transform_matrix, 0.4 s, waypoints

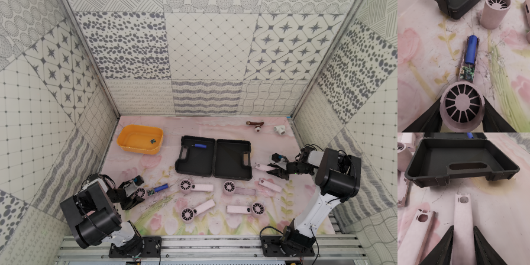R 341 -320 27, 29 71 -64, 94 -32 8, 32. L 204 330 34, 33 -55 -77, -85 -53 1, 58. Camera -120 62 886, 64 -1 -77, -1 -100 1
right matrix: 0.152 0.944 0.293 0.341 0.630 -0.321 0.707 -0.320 0.762 0.077 -0.643 0.027; gripper: 0.032
left matrix: 0.409 -0.850 0.331 0.204 -0.651 -0.526 -0.547 0.330 0.639 0.009 -0.769 0.034; gripper: 0.058

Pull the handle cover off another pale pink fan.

right matrix: 0.221 0.942 0.253 0.329 0.608 -0.336 0.720 -0.324 0.763 -0.006 -0.647 0.019; gripper: 0.019
left matrix: 0.410 -0.850 0.330 0.204 -0.648 -0.527 -0.550 0.331 0.642 0.012 -0.767 0.034; gripper: 0.040
